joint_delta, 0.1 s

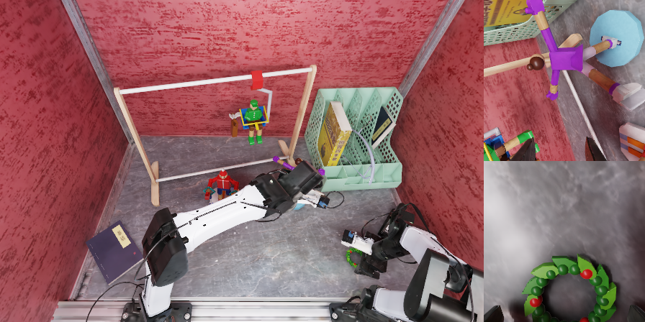R joints -26 75 32 -47 -16 -91, 170 -346 24, 11 22 -97, 89 -45 0, 90. L joints -59 108 102 -43 -30 65, 324 -83 246, 71 -24 -66, -59 29 -75, 39. Camera -119 73 890, 63 -1 -77, 0 -100 2

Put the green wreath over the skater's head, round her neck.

R515511490530495521501 L500500500500500500501
